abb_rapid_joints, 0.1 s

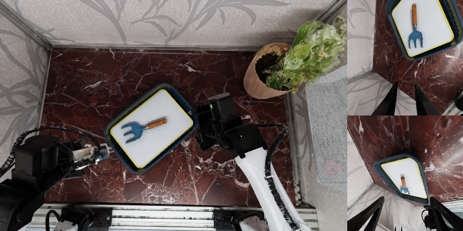R joints 21 99 88 -57 -20 94, 353 -111 177, 22 44 -87, -89 -27 -36, 91. L joints -15 69 78 -69 0 62, 270 231 246, 47 -13 -87, -87 -24 -43, 29. Camera 252 -37 828, 20 0 -98, 2 -100 0
T_ROB_R: MoveAbsJ [20.8,98.6,87.7,-57.1,-19.9,93.5], vmax, fine, tool0;
T_ROB_R: g_MoveTo 91.5;
T_ROB_L: MoveAbsJ [-15.0,69.1,77.6,-69.1,0.3,62.4], vmax, fine, tool0;
T_ROB_L: g_MoveTo 29.3;

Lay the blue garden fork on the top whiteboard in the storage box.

T_ROB_R: MoveAbsJ [17.3,95.9,87.4,-61.0,-22.9,87.4], vmax, fine, tool0;
T_ROB_R: g_MoveTo 91.6;
